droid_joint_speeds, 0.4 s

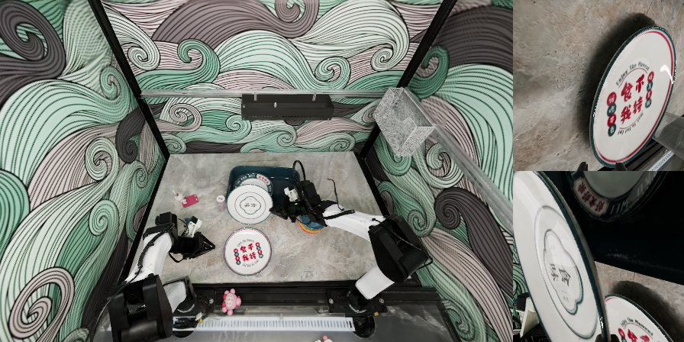R joints 30 94 51 0 -34 64, 309 -12 117, 25 79 -56, -19 -53 -83, 4. L joints 17 64 31 -58 43 3, 167 231 81, 18 -67 -72, 15 -70 69, 19. Camera -125 53 884, 65 0 -76, 0 -100 0

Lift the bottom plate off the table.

[-0.15, 0.34, 0.51, -0.31, -0.06, -0.18, 1.00, 0.00, -0.03, -0.02, 0.02, 0.00, -0.02, 0.78]
